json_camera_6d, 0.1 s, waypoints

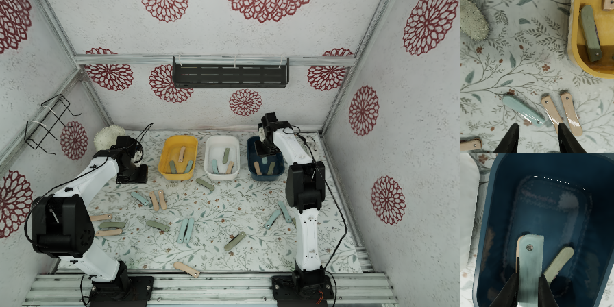R 150 3 1003, -9 36 93, 98 -13 14, 22. L -366 104 899, -3 36 93, 100 -1 4, 39. Camera 879, 1 -64 -77
{"right": {"position": [0.150, 0.003, 1.003], "rotation": [-0.168, -0.923, 0.346, 0.982, -0.125, 0.142], "gripper": 0.022}, "left": {"position": [-0.366, 0.104, 0.899], "rotation": [-0.022, -0.932, 0.361, 0.999, -0.009, 0.037], "gripper": 0.039}}

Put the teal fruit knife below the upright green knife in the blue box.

{"right": {"position": [0.167, -0.014, 1.008], "rotation": [-0.053, -0.940, 0.338, 0.998, -0.040, 0.047], "gripper": 0.000}, "left": {"position": [-0.369, 0.104, 0.898], "rotation": [-0.004, -0.939, 0.344, 1.000, 0.000, 0.009], "gripper": 0.040}}
